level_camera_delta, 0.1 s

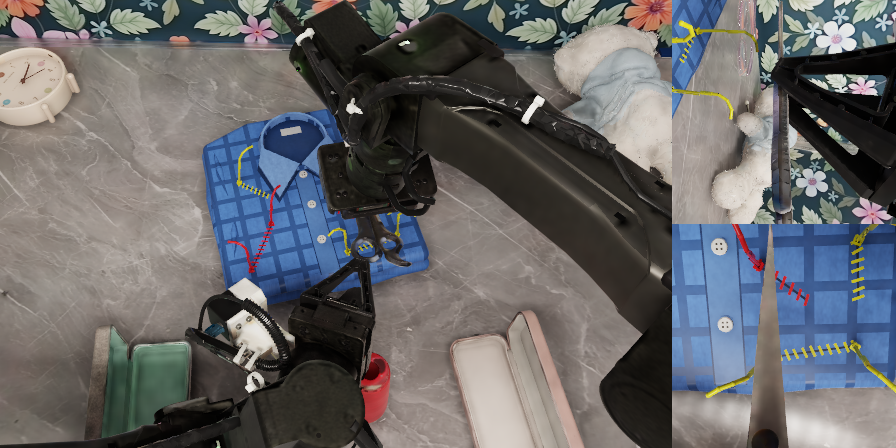R 37 543 359, -7 97 22, 98 2 21, 26. L 25 529 256, 34 20 92, 2 -98 21, 41. Camera 702, 1 85 52, 100 -1 0

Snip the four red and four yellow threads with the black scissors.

R502490500502504498474 L494497500502497495499
